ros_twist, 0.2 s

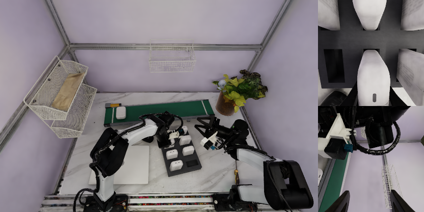R 312 -143 229, 43 90 -1, 2 0 100, 61. L 281 12 70, 5 -27 -96, -98 -20 1, 27. Camera -119 70 887, 64 -2 -77, -2 -100 1

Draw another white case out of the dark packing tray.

right_twist: {linear: {x: 0.000, y: 0.000, z: 0.000}, angular: {x: 0.00, y: 0.00, z: 0.00}}
right_gripper: {position: 0.060}
left_twist: {linear: {x: 0.027, y: -0.018, z: 0.195}, angular: {x: -0.12, y: -0.31, z: -0.08}}
left_gripper: {position: 0.012}
